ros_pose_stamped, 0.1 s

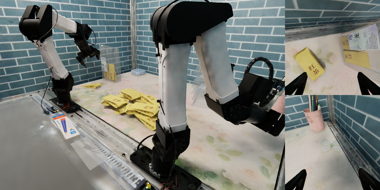R 347 -468 96, 89 -26 -37, -31 -95 -10, 92. L 269 466 155, 48 31 -82, 87 -21 43, 91. Camera -292 -502 377, 67 63 -39, 68 -73 0
right_pose: {position: {x: 0.3469, y: -0.4682, z: 0.0965}, orientation: {x: 0.813, y: -0.157, z: 0.558, w: 0.049}}
right_gripper: {position: 0.0924}
left_pose: {position: {x: 0.2689, y: 0.4657, z: 0.1550}, orientation: {x: 0.720, y: 0.625, z: 0.297, w: 0.044}}
left_gripper: {position: 0.0911}

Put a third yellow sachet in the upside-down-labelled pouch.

right_pose: {position: {x: 0.3469, y: -0.4680, z: 0.0964}, orientation: {x: 0.813, y: -0.157, z: 0.558, w: 0.050}}
left_pose: {position: {x: 0.2480, y: 0.4628, z: 0.1204}, orientation: {x: 0.674, y: 0.712, z: 0.195, w: 0.025}}
left_gripper: {position: 0.0915}
